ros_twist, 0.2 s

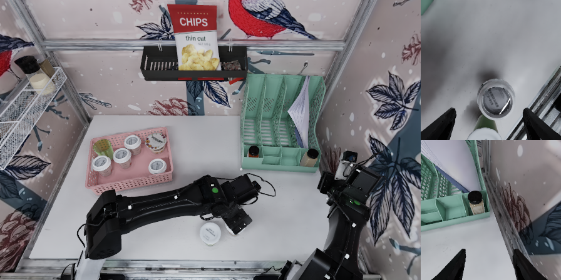R 301 -478 187, 77 -24 -59, -30 -95 -1, 54. L 198 -146 128, 22 -31 -93, -83 -56 -1, 80. Camera -110 -65 877, 64 0 -77, 1 -100 0

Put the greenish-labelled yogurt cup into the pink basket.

right_twist: {linear: {x: 0.000, y: 0.000, z: 0.000}, angular: {x: 0.00, y: 0.00, z: 0.00}}
right_gripper: {position: 0.054}
left_twist: {linear: {x: 0.001, y: 0.002, z: -0.006}, angular: {x: -0.01, y: -0.02, z: 0.01}}
left_gripper: {position: 0.079}
